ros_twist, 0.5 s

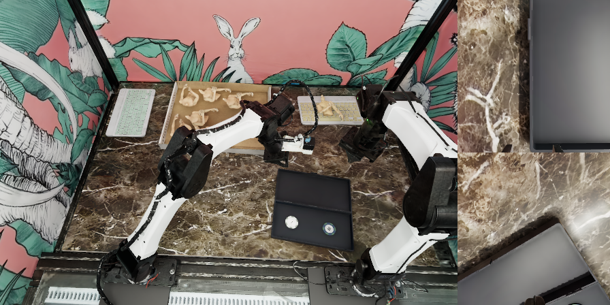R 320 -294 131, 0 0 -100, -67 -74 0, 0. L 338 -107 76, -7 -49 -87, -99 14 0, 27. Camera -119 46 831, 54 3 -84, 5 -100 -1

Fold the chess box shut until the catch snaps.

right_twist: {linear: {x: 0.000, y: 0.000, z: 0.000}, angular: {x: 0.00, y: 0.00, z: 0.00}}
right_gripper: {position: 0.000}
left_twist: {linear: {x: 0.000, y: -0.032, z: -0.065}, angular: {x: 0.00, y: 0.00, z: 0.00}}
left_gripper: {position: 0.026}
